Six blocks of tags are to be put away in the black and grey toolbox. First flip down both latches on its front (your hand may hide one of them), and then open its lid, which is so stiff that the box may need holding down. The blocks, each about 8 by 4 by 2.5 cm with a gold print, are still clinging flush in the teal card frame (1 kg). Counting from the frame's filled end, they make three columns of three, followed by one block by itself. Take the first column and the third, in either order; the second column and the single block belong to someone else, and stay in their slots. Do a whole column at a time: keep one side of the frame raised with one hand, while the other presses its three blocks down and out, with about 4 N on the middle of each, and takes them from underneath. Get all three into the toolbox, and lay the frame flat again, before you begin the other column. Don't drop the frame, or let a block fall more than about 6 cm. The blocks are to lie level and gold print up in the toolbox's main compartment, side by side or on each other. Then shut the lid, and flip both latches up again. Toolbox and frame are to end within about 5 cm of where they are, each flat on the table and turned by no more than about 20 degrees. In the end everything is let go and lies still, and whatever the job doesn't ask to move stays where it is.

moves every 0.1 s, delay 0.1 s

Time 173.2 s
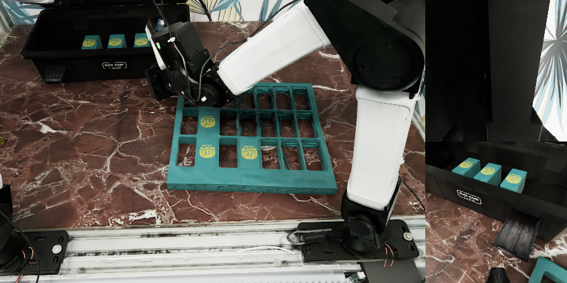C551 R470613390453547575584499554000 L420563461491487599503401487064

R500502499
R500502499
R500502499
R501502500
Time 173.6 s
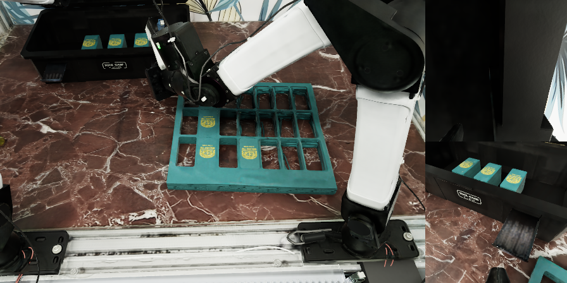C551 R470613390453547575584499554000 L420563461492487599502401487064

R501502500
hold
hold
hold
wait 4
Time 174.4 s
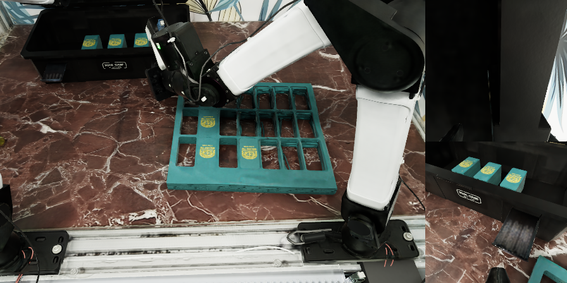C551 R470613389453547575584499554000 L420563461492486599502401486064

hold
hold
L500501500500500500460
L500501500500500500460
L500501500500500500460
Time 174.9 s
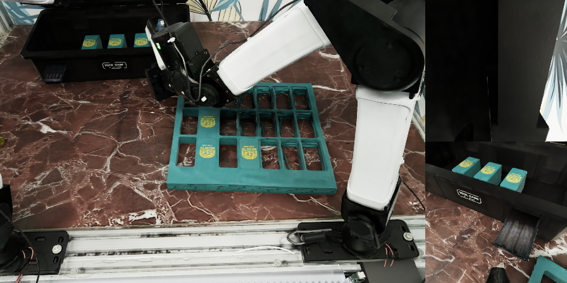C551 R470613389453547575584499554000 L420563461492486599502401486035

L501501500500500500475
L500502500500500500486
L500502500
L500502500
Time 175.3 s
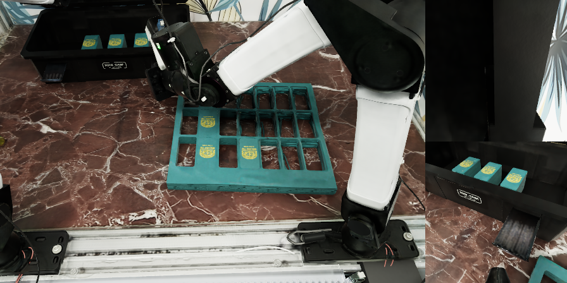C551 R470613389453547575584499554000 L420563461492485599502401486005

L500502500
L500507500501500500496
L500511499
L500516498503500500496
L500520498504500500496
L501521490508499500496
L501523483512499500496
L501524476514499500496
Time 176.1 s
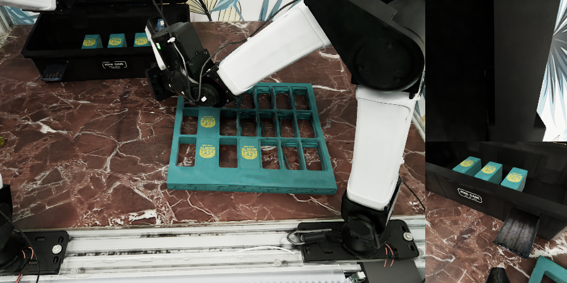C551 R470613389453547575584499554000 L421563459493479597502402479005

L501524474514499500496
L501524474512499500496
L501524474511499500496
L501523473510499500496
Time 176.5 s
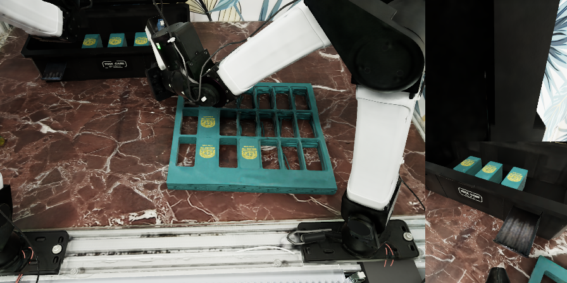C551 R470613389453547575584499554000 L421565450493462592503408462005

L501522473509499500496
L501519481505499500540
L500516490501499499540
L500511497499499500527
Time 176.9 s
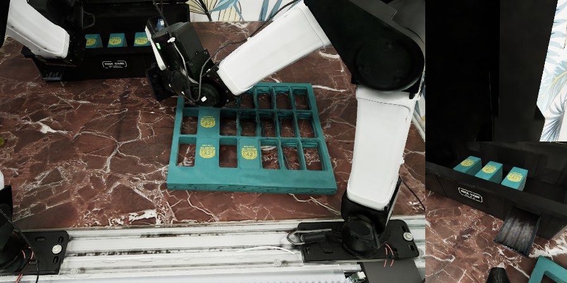C551 R470613389453547575584499554000 L422569443494453588504412453030

L500503498
L500501498
L500503499
L500504500
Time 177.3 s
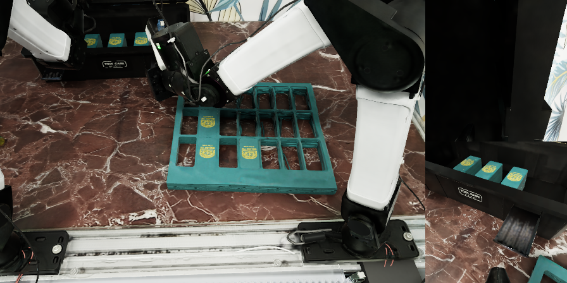C551 R470613389453547574584499554000 L421570442493452588504412453043

L500508486494499500500
L501512472491500499500
L502511460488500499500
L503500471492500499500
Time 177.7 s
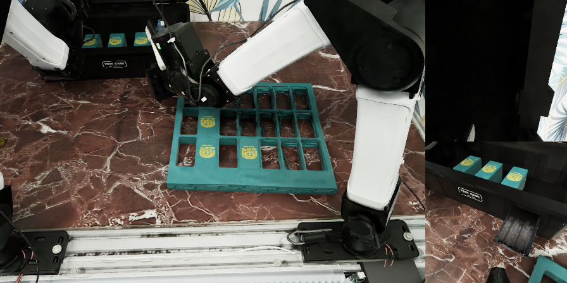C551 R470613389453547574584499554000 L421576437492459591504409460044

L504494470490500499500
L504492466488500498500
L503494467487500498500
L503473480485500497484
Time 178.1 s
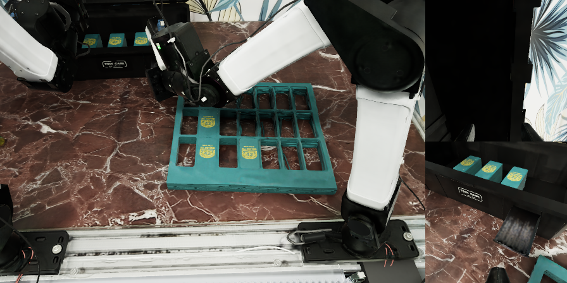C551 R470613389453547574584499554000 L422579426492472596504404472044

L502462494480500497484
L501457501474500498480
L502453506471501498488
L502468524468501499486
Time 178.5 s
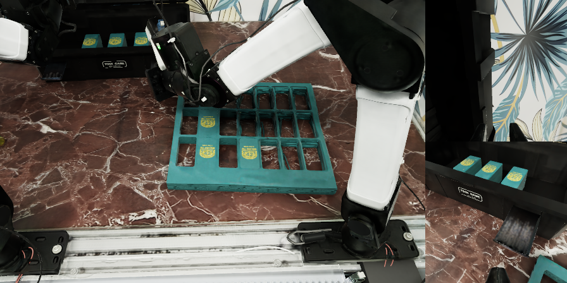C551 R470613389453547574584499554000 L422562423491484598501401484020

L501488539463501499492
L500507545464501500493
L498521543465501500500
L498526538468501500500
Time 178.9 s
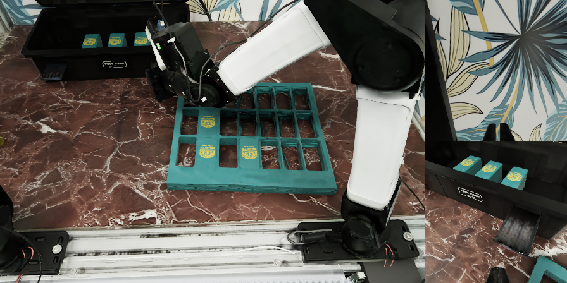C551 R470613389453547574584499554000 L422545435491504599499400504005

L499522523475502499500
L499520521480502499496
L498523523482501499500
L498522533484501498500
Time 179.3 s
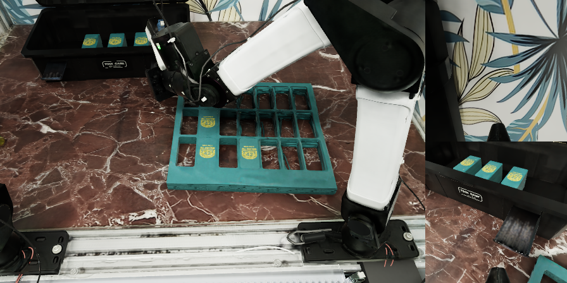C551 R470613389453547574584499554000 L422549447491526596499403526000

L498533532484501498500
L498542526483501498500
L497541517484501499500
L498537503485501498500
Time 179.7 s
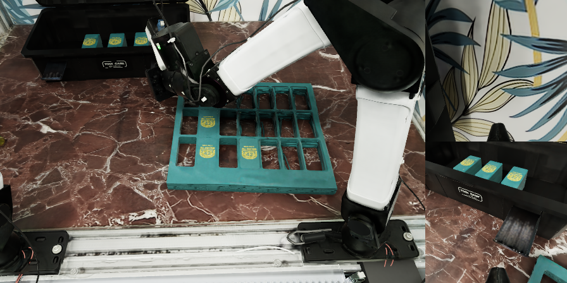C551 R470613389453547574584499554000 L421558459492537592498407537000

L499535490485500498500
L499532481486500498500
L500534478485500498500
L500542470482500499500
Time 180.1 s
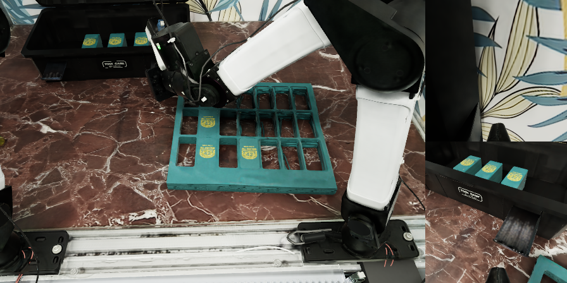C551 R470613389453547574584499554000 L421565460492544589497410544000

L500549465479500499500
L500553459477500499500
L500558455475500499500
L500561454474499500500
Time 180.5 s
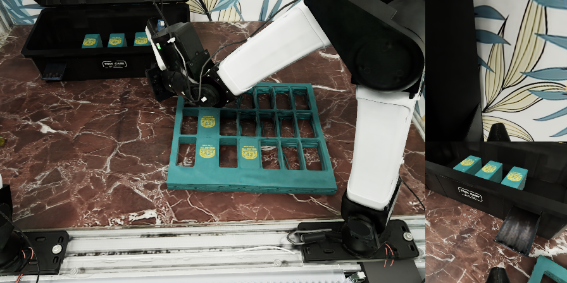C551 R470613389453547574584499554000 L421567454494547588496412547000

L500564453473499500500
L500567453473499500500
L499562461475499500500
L500560461476499500500
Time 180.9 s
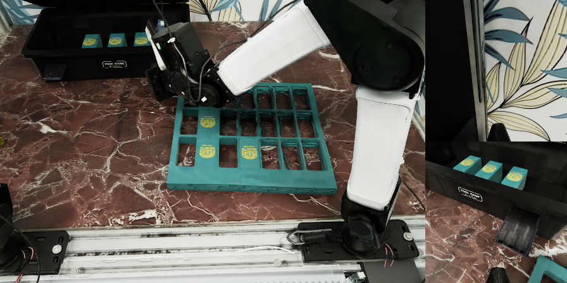C551 R470613389453547574584499554000 L421574445494556583496417556000

L502552461478499500500
L503542459482500499500
L504533459485500499500
L504527461487500499500
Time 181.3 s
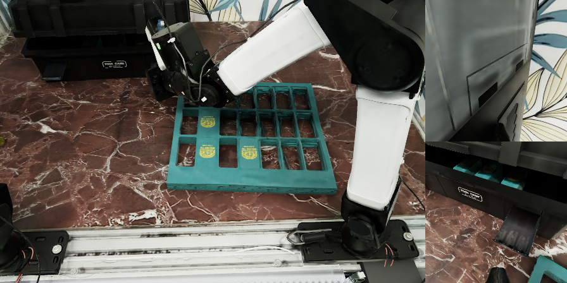C551 R470613389453547574584499554000 L421590436494569572495428569000

L503521468490500499500
L503515474493500499500
L503521474491500499500
L504527474490500499500
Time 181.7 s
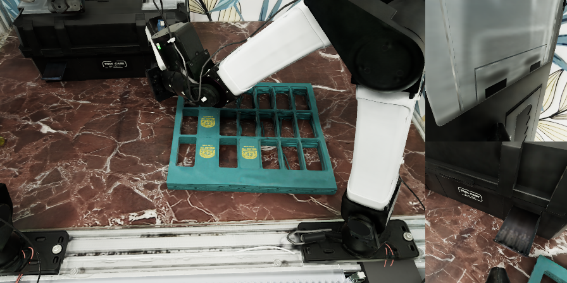C551 R470613389453547574584499554000 L421595431494572569494430571000

L504526475489500500500
L504525477488500500500
L503525477487501500500
L503525477487501500500
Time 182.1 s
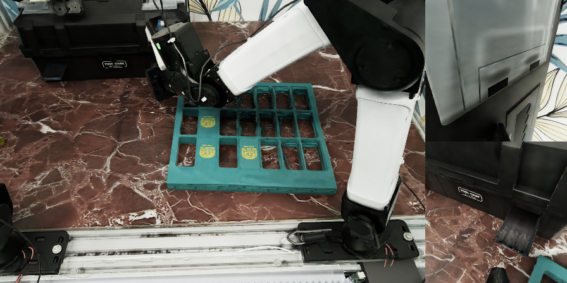C551 R470613389453547574584499554000 L421595431494569572494428569000

L504509470490501500500
L503493464493500501500
L500488453499500501500
L496486448505500501500
L493484457509499501500
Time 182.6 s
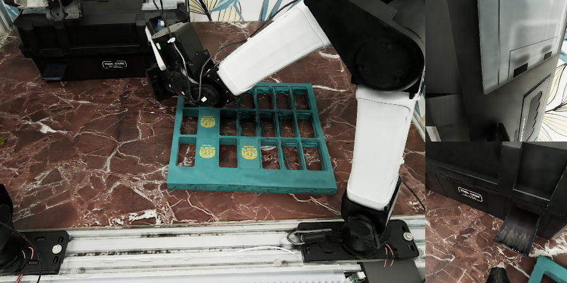C551 R470613389453547574584499554000 L423595421495571570495430571000

L491486464513499501500
L492484471519499501500
L491484470521499501500
L489482473522499502500
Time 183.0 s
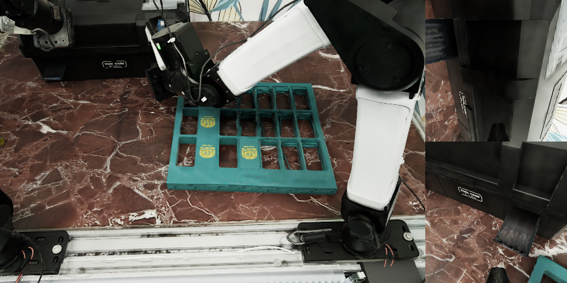C551 R470613389453547574584499554000 L421599405495568573495427568000

L486482478523499502500
L485486481521499502500
L481494484517499501500
L479497489514499501500
